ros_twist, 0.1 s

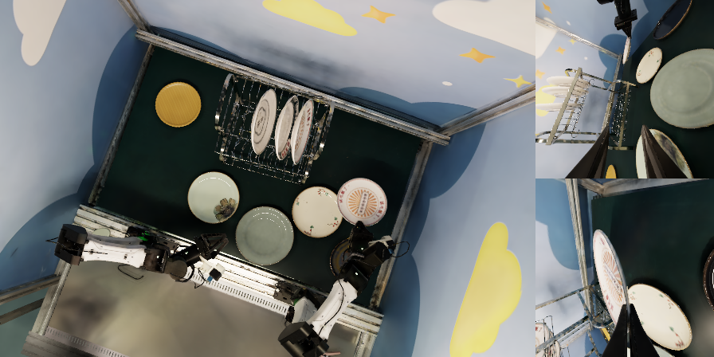R 334 -395 150, 72 8 -69, -67 -18 -72, 4. L 132 32 196, 70 -68 -21, -42 -16 -89, 42. Camera 292 -72 1457, 7 3 -100, 34 -94 0

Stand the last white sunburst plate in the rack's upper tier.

right_twist: {linear: {x: -0.079, y: 0.094, z: 0.079}, angular: {x: -0.14, y: 0.13, z: 0.45}}
right_gripper: {position: 0.000}
left_twist: {linear: {x: 0.000, y: 0.000, z: 0.000}, angular: {x: 0.00, y: 0.00, z: 0.00}}
left_gripper: {position: 0.042}
